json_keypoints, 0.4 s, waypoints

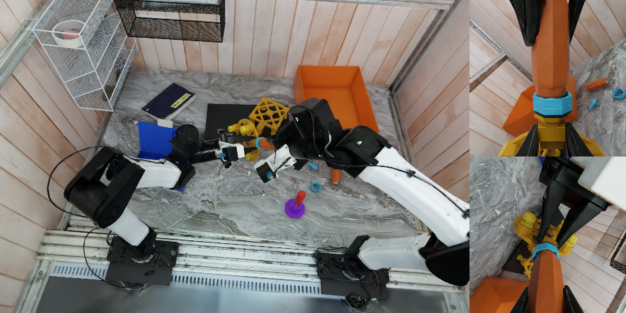R 235 -46 277, 49 50 -71, 42 58 70, 28. L 272 10 217, 27 -96 2, -71 -21 -67, 22. Camera -186 33 894, 52 3 -85, 7 -100 1
{"right": {"points": [176.2, -106.5, 362.4, 224.9, -60.0, 260.2, 245.2, -31.9, 294.1]}, "left": {"points": [239.9, 125.5, 214.5, 257.3, 5.5, 203.0, 287.3, 14.5, 230.9]}}

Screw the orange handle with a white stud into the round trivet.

{"right": {"points": [182.3, -100.2, 348.6, 223.7, -36.8, 253.2, 258.8, -39.7, 275.7]}, "left": {"points": [239.9, 125.5, 214.2, 265.1, 7.8, 210.0, 279.4, 12.1, 223.3]}}
